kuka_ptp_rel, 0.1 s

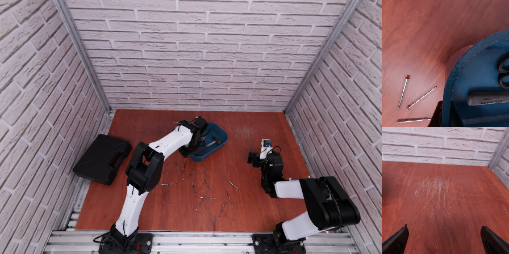R joints 6 89 20 49 10 -1, 389 -298 93, 93 -9 -35, -7 -99 9, 89. L joints -35 125 105 -62 -10 -74, 390 65 69, 20 6 -98, 62 -78 8, 4. Camera -106 74 887, 63 -2 -78, 0 -100 3

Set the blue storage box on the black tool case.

L: PTP_REL {A1 0.05, A2 0.08, A3 0.08, A4 -0.02, A5 0.09, A6 0.24}
L: GRIP(0.0)
